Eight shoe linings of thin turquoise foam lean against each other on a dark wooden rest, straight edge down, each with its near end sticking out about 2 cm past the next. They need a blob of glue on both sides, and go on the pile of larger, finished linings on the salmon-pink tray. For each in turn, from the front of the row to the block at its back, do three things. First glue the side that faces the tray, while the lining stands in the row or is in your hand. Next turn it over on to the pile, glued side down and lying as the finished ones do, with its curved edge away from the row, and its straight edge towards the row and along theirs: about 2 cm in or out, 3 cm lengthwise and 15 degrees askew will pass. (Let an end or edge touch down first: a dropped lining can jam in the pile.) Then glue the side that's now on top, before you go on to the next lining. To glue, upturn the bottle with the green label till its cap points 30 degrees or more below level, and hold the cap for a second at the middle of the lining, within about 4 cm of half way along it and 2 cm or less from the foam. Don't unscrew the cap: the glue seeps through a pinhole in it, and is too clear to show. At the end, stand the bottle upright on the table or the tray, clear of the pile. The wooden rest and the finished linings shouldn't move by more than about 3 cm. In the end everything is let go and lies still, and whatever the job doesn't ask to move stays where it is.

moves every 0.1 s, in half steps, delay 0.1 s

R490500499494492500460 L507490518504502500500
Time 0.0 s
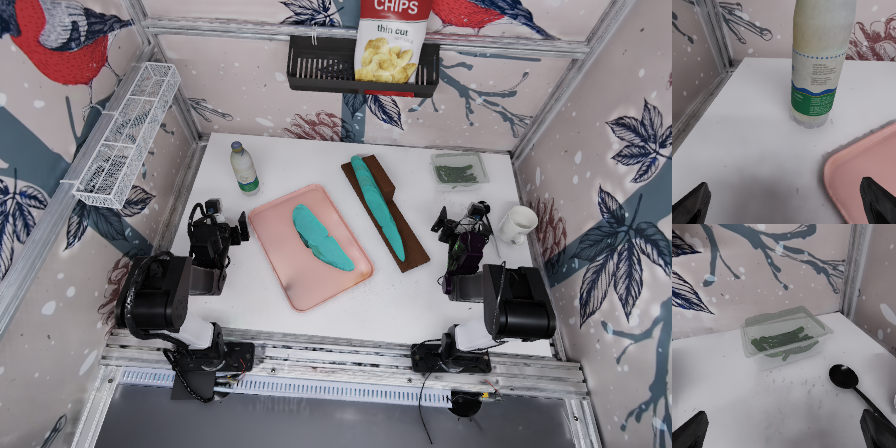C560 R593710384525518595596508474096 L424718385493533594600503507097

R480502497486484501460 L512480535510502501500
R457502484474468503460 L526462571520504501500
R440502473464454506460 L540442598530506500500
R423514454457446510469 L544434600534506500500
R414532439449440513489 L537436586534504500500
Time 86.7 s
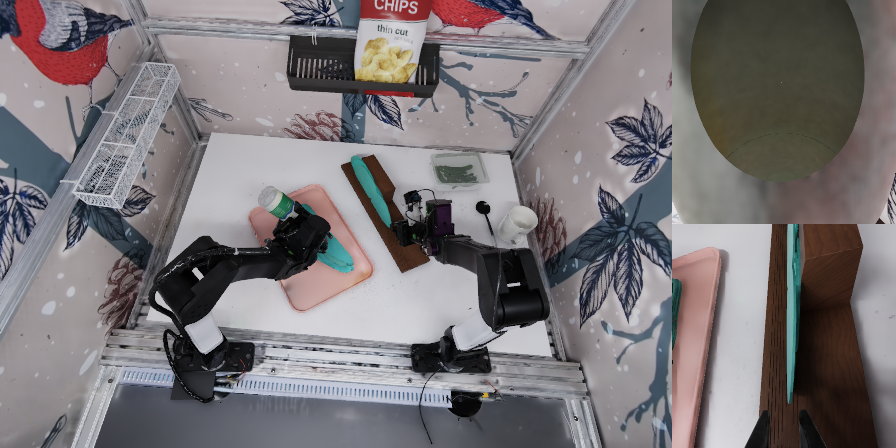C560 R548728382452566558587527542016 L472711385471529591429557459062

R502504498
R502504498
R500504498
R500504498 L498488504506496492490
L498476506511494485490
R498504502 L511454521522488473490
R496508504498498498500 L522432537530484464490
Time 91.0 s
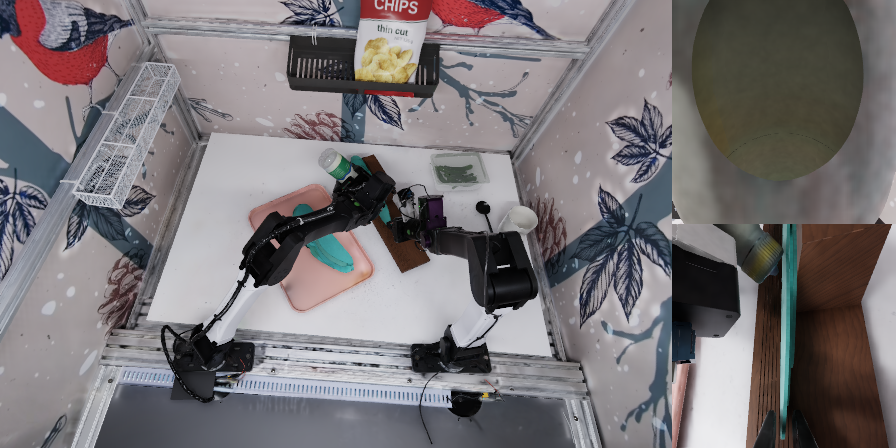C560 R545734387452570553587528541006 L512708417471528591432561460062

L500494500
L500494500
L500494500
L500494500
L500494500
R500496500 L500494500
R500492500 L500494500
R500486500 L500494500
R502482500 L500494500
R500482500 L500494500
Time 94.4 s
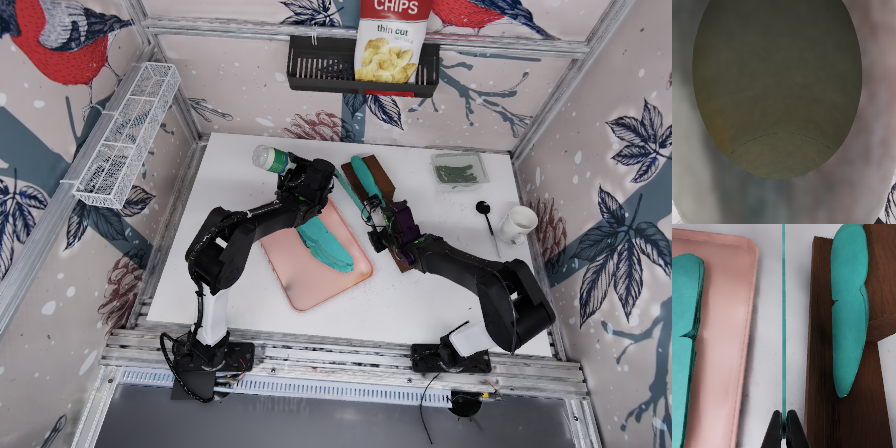C560 R530720376472570566584486552002 L465696414448520583452573452062

R491508444533514418500 L370522437506480494490
R491506446535514418500 L374528431504480496490
R485508449537512418500 L396532438502484496490
R475500453540508422500 L417534447502488496490
R474500461536506434500 L444532461500492498490
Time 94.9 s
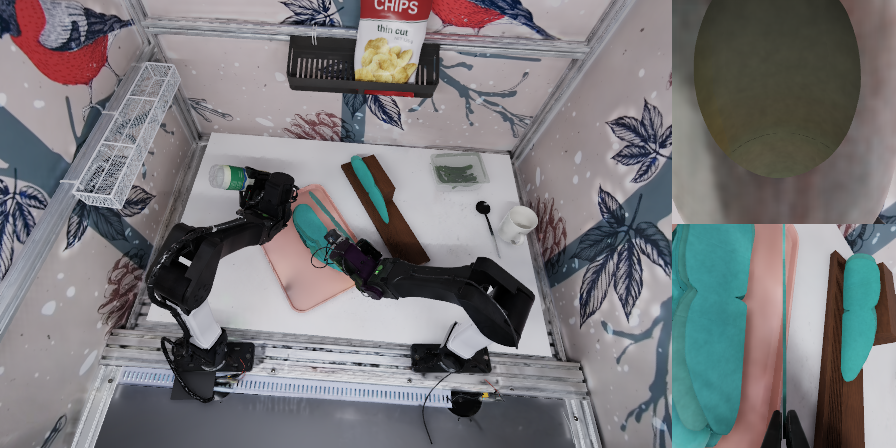C560 R517723360495563577563442551002 L438697401437519575463578449062

R476502469533506448500 L462532470
R495516486526510464500 L481528485
R506528498519510477500 L492526492494502502490
R518528507513512483500 L498526498492502502490
R518522507511510489500 L498528498490502503490
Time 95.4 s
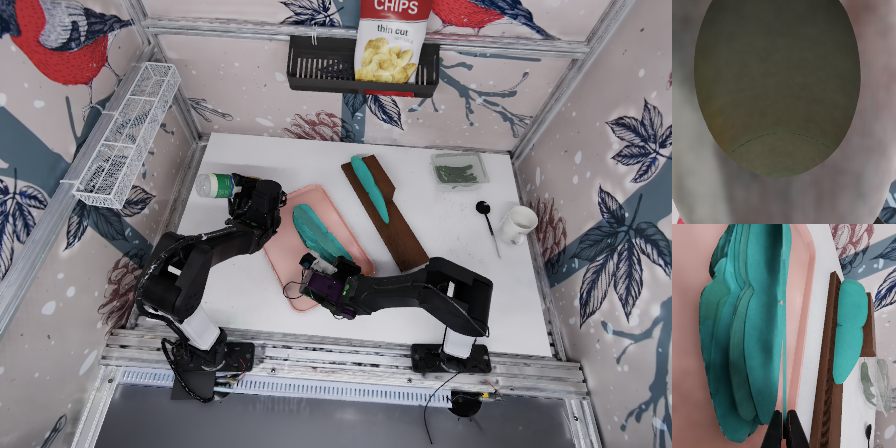C560 R509726354505554584545424546002 L432697397434517574466580451062

R518514505509508489500 L498530498488502505490
R520512505507508490500 L498530498488502505490
R520512503507508490500 L498530498488502505490
R522512503507508488500 L498528498490502505490
R522512503507508488500 L498524498490500505490
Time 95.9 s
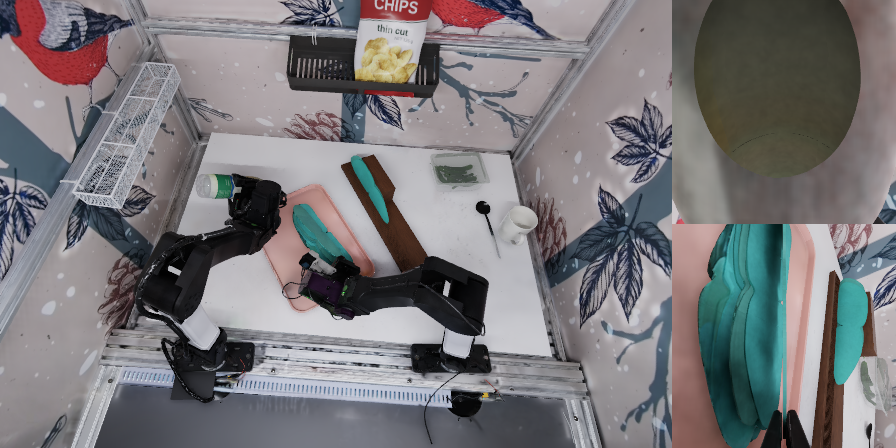C560 R509727354506553585546423545002 L432698397435518574466580451062

R522512503507508488500 L500520500492500504490
R518510503507506490500 L500516502494500504490
R514506501504504492500 L500512502494500502490
R510504499502502494500 L500506500
R508502498
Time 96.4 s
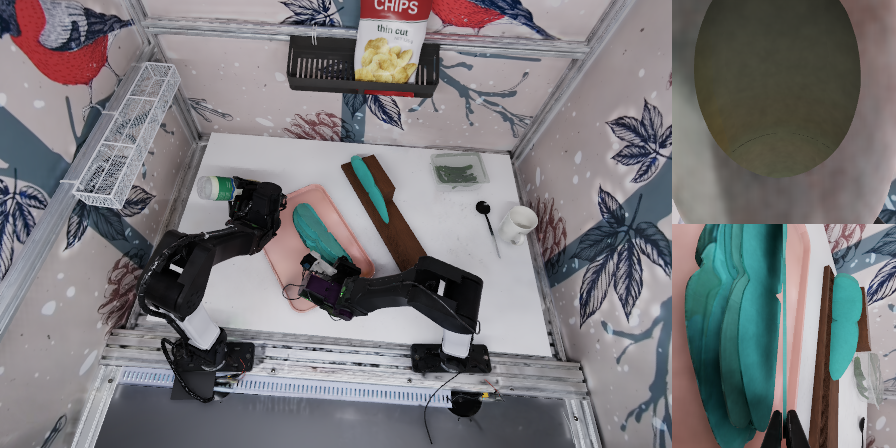C560 R511728355510550586544420541002 L432701396435520573465578448062

R506502498
R504504498
R502502500 L500496502
L500496502
L500496502
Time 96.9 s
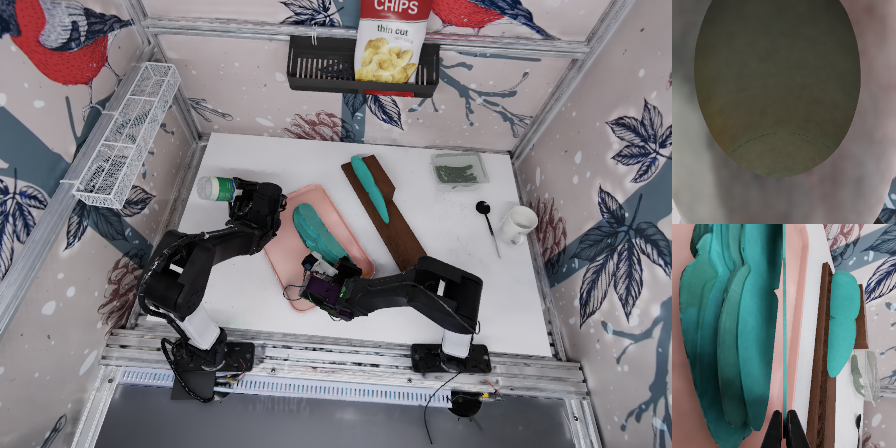C560 R512728355511549586543419540002 L432701396435520573464577447062

L500496502
L500496502
L500496502
R498500500498500500523 L502496502
R498496500498500500523 L502496502
R496498498493500510513 L502496502
R494500496485498521500 L500496502
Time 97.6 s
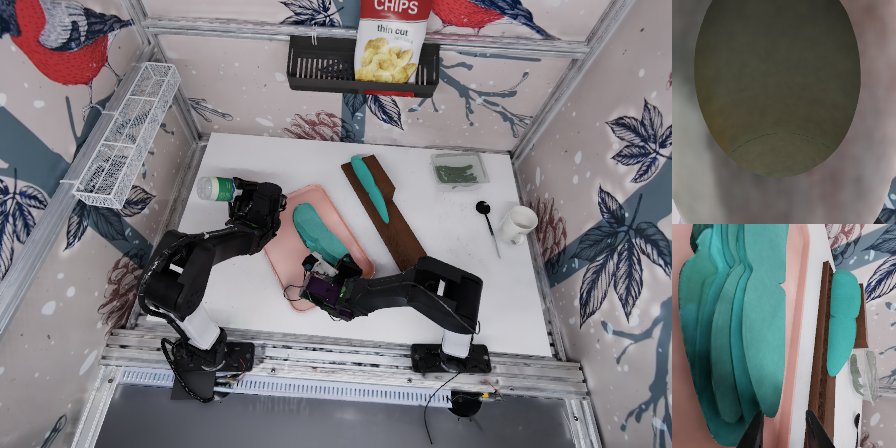C560 R512729355512550586542419541024 L432701396435520573465577447062

R492498492474500538500 L500496502
R491490490467500552500
R491480488460502564500 L524498499502506500490
R491482480454500571500 L548498497500512500490
R499480490452500575500 L588498489500524500490
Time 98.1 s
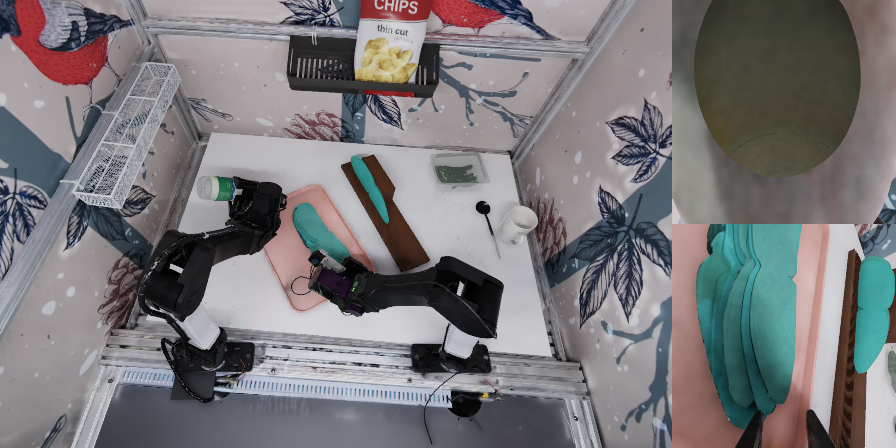C560 R513729353500565576557437553025 L432701396435520574465578448062

R506478500452500579500 L623498483500534500490
R528468542464506576500 L639500474500538502490
R542460574474508574500 L638502466500538502490
R552462595484508571500 L628510459494538508490
R552466603490504569500 L622518453489540513490
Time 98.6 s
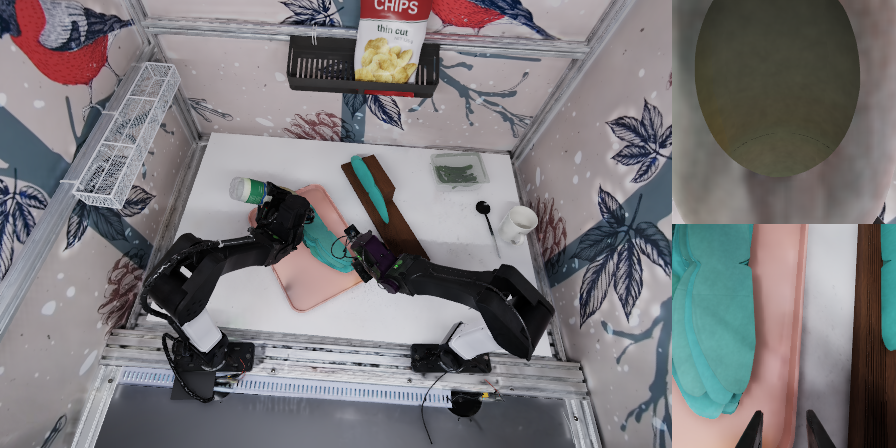C560 R526727360480578560582480554025 L457701392455520587453578458062

R552472603494502566500 L582532461481532523490
R550474609496502566500 L548544471476526529490
R540484596499500556500 L517550481476518531490
R525482589505498550500 L501548486476512531490
R504474572512494537500 L499542486480512527490
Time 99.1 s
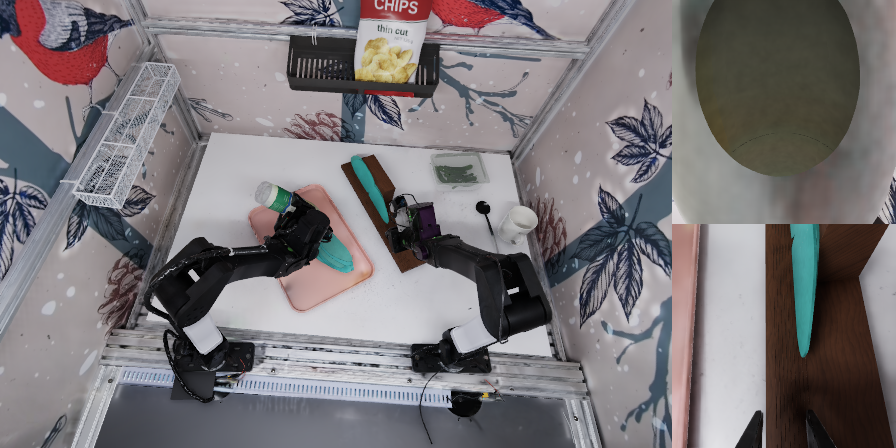C560 R546731378466576555592514538025 L472704387469524592439570461062

R495474558514492529500 L497538486481510523490
R486468543515492521500 L497534488485508519490
R486464535515492515500 L497532486487506517490
R484460531517494511500 L495528488491506515490
R486460529517494509500 L495524488491504513490
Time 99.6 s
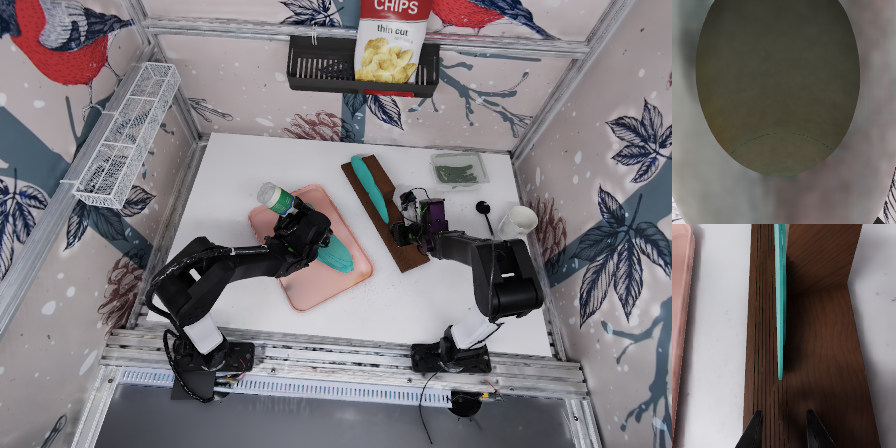C560 R548733383457572554589525538025 L472707386470527591433563460062

R488464527515494509500 L493522488493504510490
R488464527515494509500 L495522488493504510490
R491470523512496507500 L495522488495502510490
R495480516508498504500 L495518490494502508490
R498492506 L496514494496500506490
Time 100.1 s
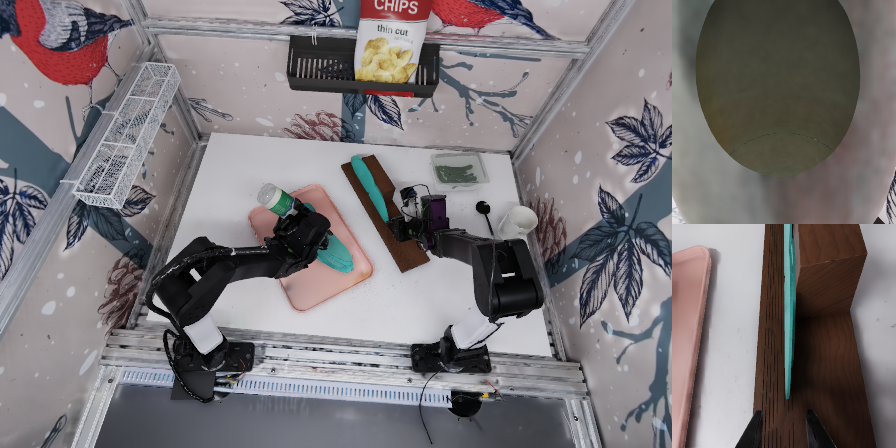C560 R546729386454568557588526541025 L472709385470529591431559459062

L498506496
hold
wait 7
R502500500500500500491
R502502500500500500491
R500502498500500500495
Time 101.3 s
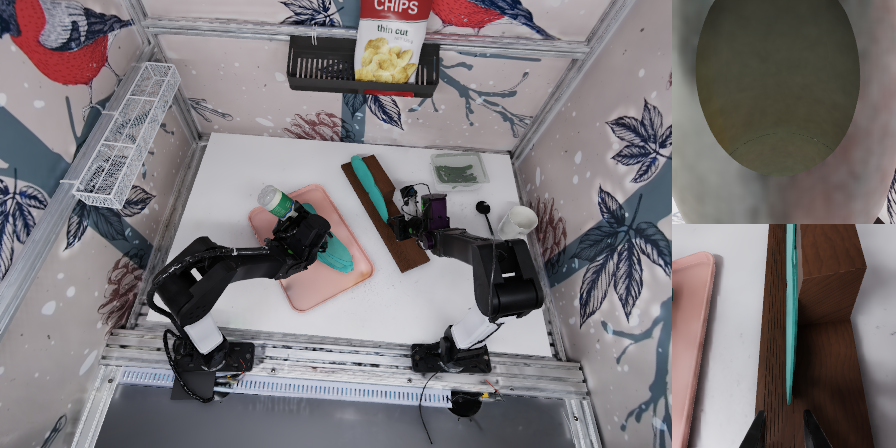C560 R546729387453567558587526542019 L471710385470529591429557458062

R500502498
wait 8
L500488504506498492490
L500478506513494485490
R498506500 L513454523522488473490
R496508502496500498500 L526430543532484464490
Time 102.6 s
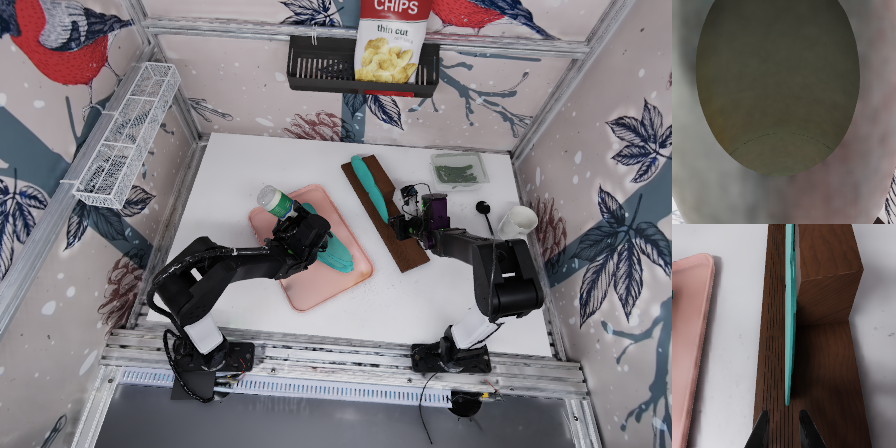C560 R546728387453566558587525542017 L471710385469528591431559458062

R492514506 L558420575530486466490
R491518511494498498500 L584414603526488472490
R489516517494498498500 L597428617517492483490
R485510523 L593448617508494496490
R485504521498498498500 L588476611496498506490
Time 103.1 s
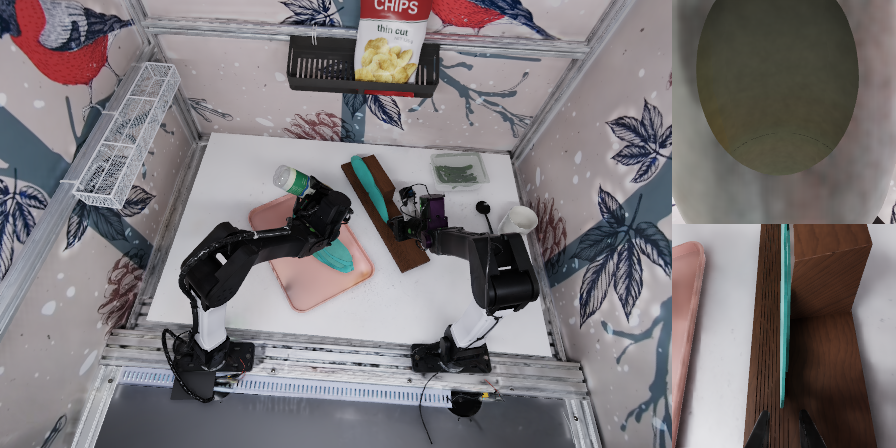C560 R546732388453569556587526541017 L486699401466520592442573463062

R485506517 L584494611491498513490
R487502515498498498500 L574508596487502517490
R489500513 L565516580487504517490
R491498511 L549520545485510515490
R490498509 L543518524485512511490
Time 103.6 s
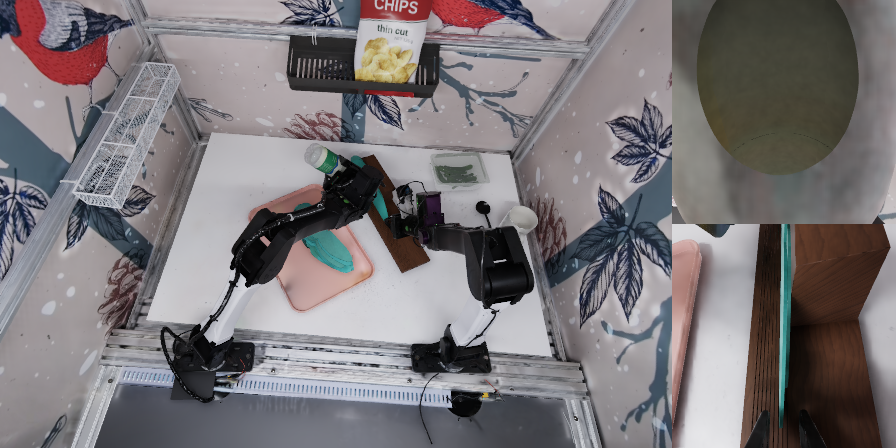C560 R545734390453569555587527541017 L504703420464521591438567460062

R492500506 L537510508486514507490
R492498506 L534500506492514500490
R494498506 L534490502494514498490
R494496506 L532486502496514496490
R496498504 L526482505498512496490
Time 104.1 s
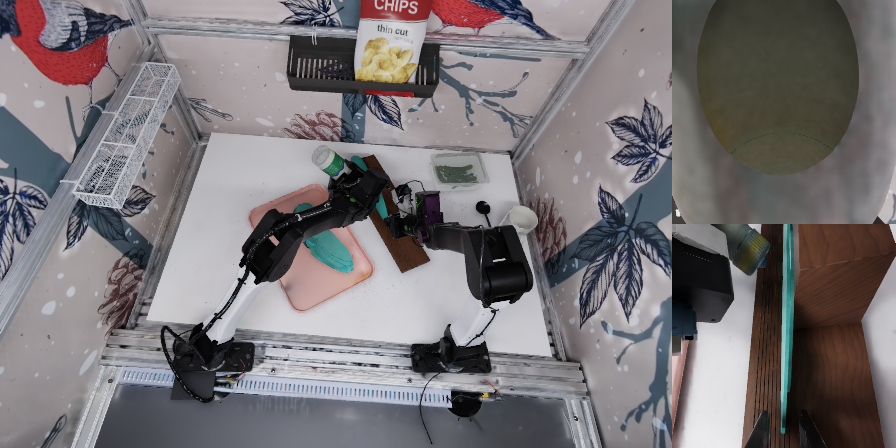C560 R544734391453569554587527542017 L507709421465526590433560457062

L521480509500510494490
L517478509502508494490
L517478509502506494490
L515478509502506494490
L515478509502506494490
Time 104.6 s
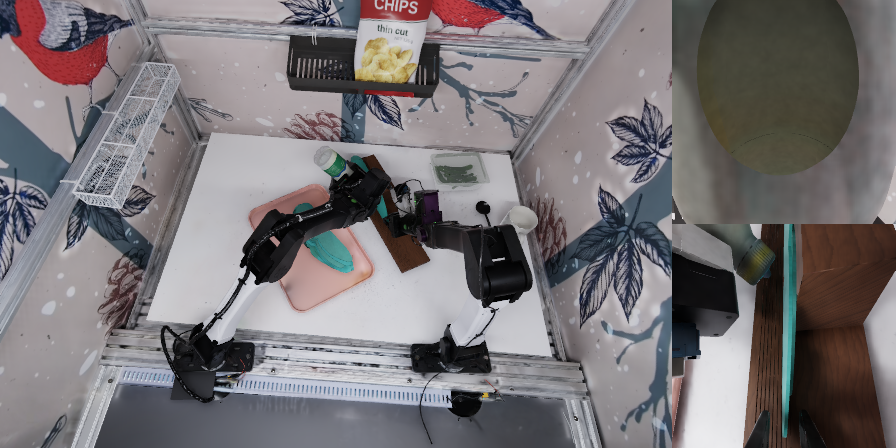C560 R544734391453570554587526542017 L508709421467527590432559457062

L512478507502506494490
L510484505502504496490
L506488504
L502490502
L500494502
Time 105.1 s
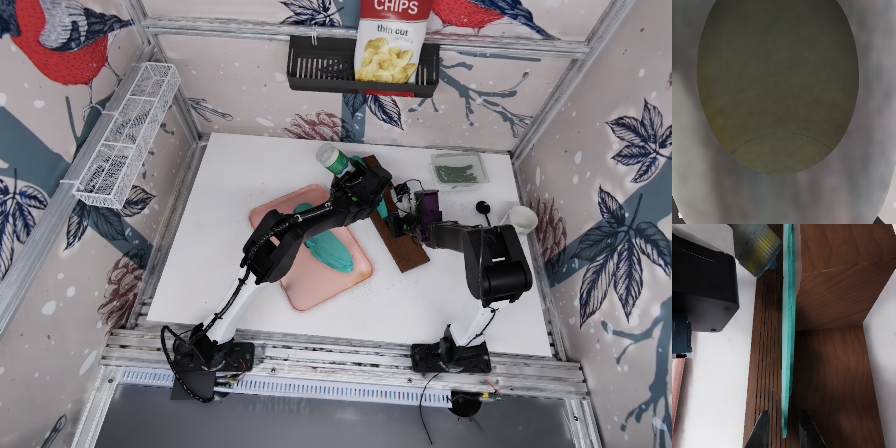C560 R544734391453570554587526541017 L510707422470527591432561459062

hold
hold
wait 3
R500500500500500500489
R500500500500500500489
hold
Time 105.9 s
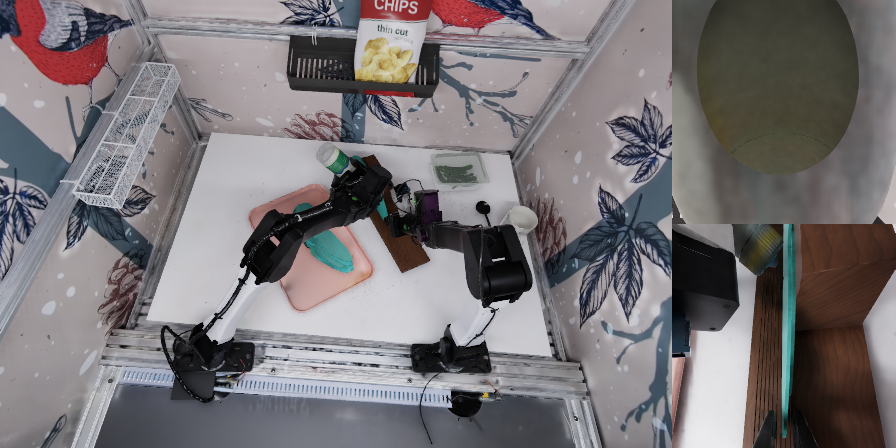C560 R544734391453570554587526541006 L510707422470527591432561460062

hold
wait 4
R500496500
R500492500
R500486500
R500482500
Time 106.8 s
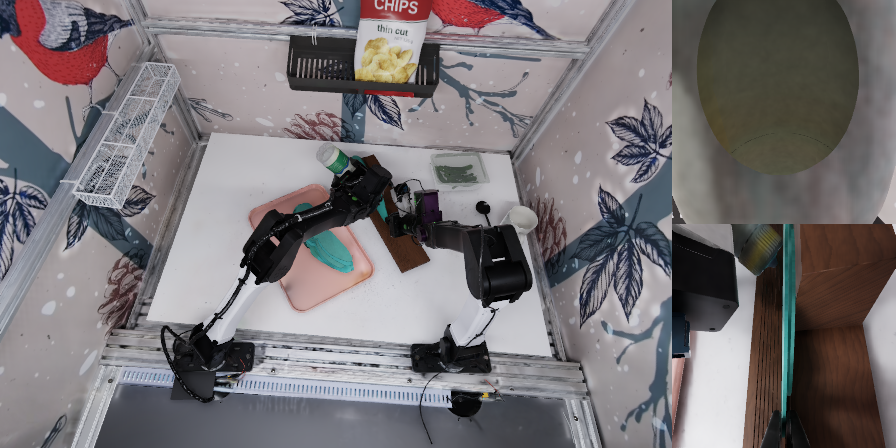C560 R544734391454570554587526541002 L510707422470527591432561460062

R500482500
R500482500
R500482500
R500482500
R500484500
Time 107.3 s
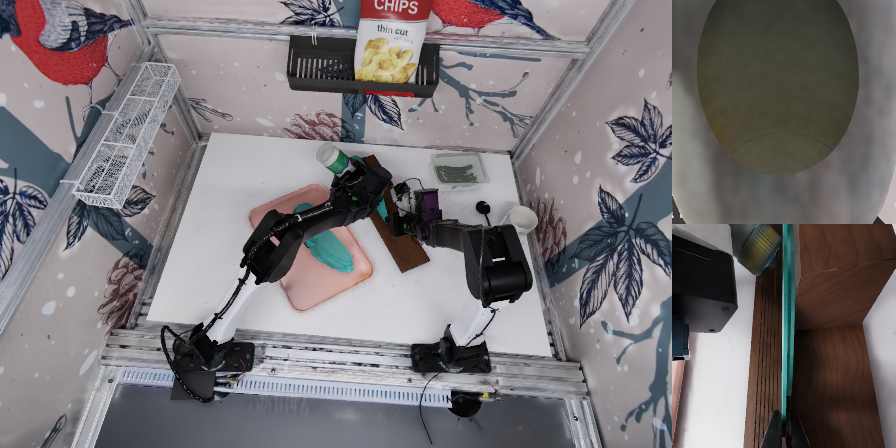C560 R544734391454571553587526541002 L510707422470527591432561460062

R500486500
R498490502
R498494502
R498496502
R498496502
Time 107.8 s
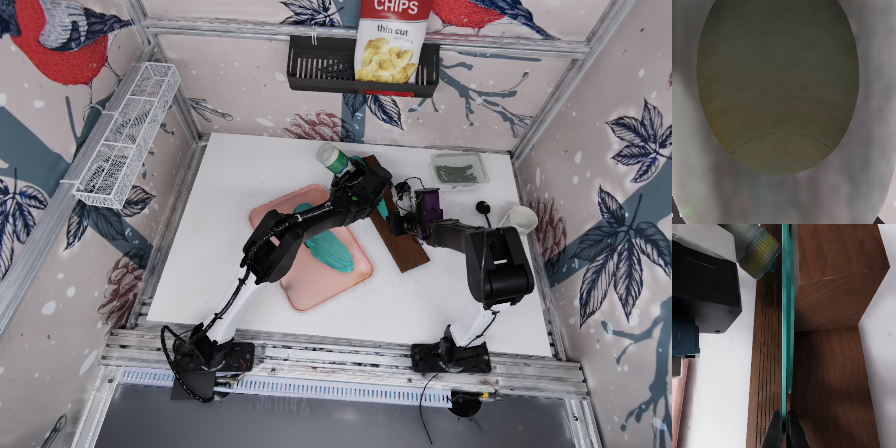C560 R544732391454571553588526540002 L510706422469527591432561459062

R496496502
R498496502
R498496502
R496496502
R498496502
R498496502
hold
R498498502
R498498502 L482484505504496498490
L465470510508490496490
L425450512514480493490
L385432515520472491490
R503490490501502486500 L348428503521466489490
R513482477502508468500 L331426494521464489490
R498468458515508447500 L330438476519464489490
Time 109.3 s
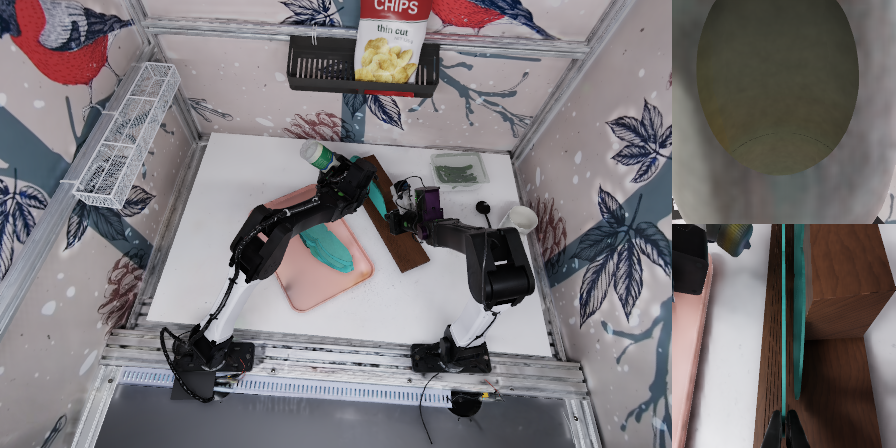C560 R543729391453569555587524544002 L495703424462525589438564456062

R487468445522510431500 L340452463519466489490
R480490429526510422500 L349472449516470491490
R489518420523514417500 L354486442514472491490
R499536418521516415500 L356496434512474491490
R504534422525518414500 L358498428514474491490
